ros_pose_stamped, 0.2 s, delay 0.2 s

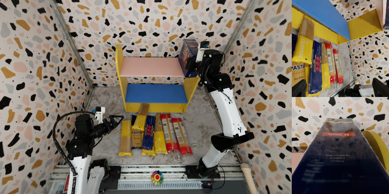R 468 -220 503, 98 -2 -20, -2 -100 -2, 66. L 206 200 285, 64 -70 -32, -11 -50 86, 94. Camera -126 59 880, 65 -2 -76, -1 -100 1
right_pose: {position: {x: 0.4677, y: -0.2199, z: 0.5027}, orientation: {x: -0.774, y: 0.015, z: -0.633, w: 0.002}}
right_gripper: {position: 0.0656}
left_pose: {position: {x: 0.2065, y: 0.2003, z: 0.2854}, orientation: {x: 0.804, y: 0.126, z: 0.323, w: 0.483}}
left_gripper: {position: 0.0942}

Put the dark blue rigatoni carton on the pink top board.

right_pose: {position: {x: 0.4636, y: -0.2225, z: 0.4962}, orientation: {x: -0.786, y: 0.020, z: -0.618, w: 0.006}}
right_gripper: {position: 0.0798}
left_pose: {position: {x: 0.2065, y: 0.2003, z: 0.2854}, orientation: {x: 0.804, y: 0.125, z: 0.324, w: 0.483}}
left_gripper: {position: 0.0948}
